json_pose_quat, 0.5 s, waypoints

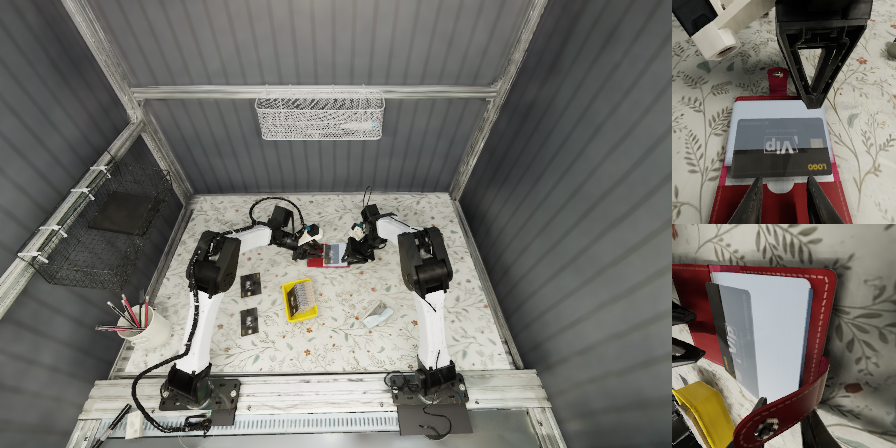R 404 -105 23, -3 57 -82, 1 -82 -57, 21. L 439 -6 33, -5 -86 -50, -100 5 2, 32. Camera -124 -59 886, 63 -1 -78, -2 -100 -1
{"right": {"position": [0.404, -0.105, 0.023], "rotation": [0.300, -0.954, -0.010, 0.013], "gripper": 0.021}, "left": {"position": [0.439, -0.006, 0.033], "rotation": [0.368, 0.602, -0.624, 0.337], "gripper": 0.032}}

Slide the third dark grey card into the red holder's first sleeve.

{"right": {"position": [0.401, -0.111, 0.016], "rotation": [0.283, -0.959, -0.010, 0.014]}, "left": {"position": [0.440, -0.005, 0.029], "rotation": [0.368, 0.600, -0.625, 0.336]}}
